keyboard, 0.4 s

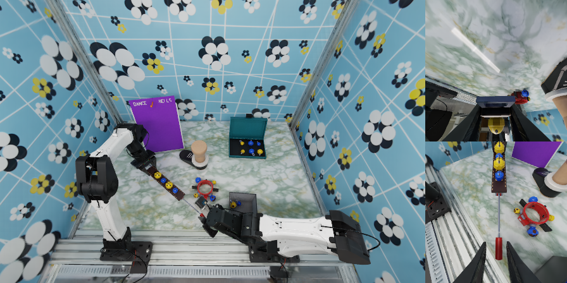R -38 756 224, -62 66 44, 60 3 80, 32. L -296 765 435, 28 93 -24, 62 1 78, 40. Camera 880, 0 78 63, 100 0 0

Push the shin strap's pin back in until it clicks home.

R> d8 f5 s7 x1 L> x40
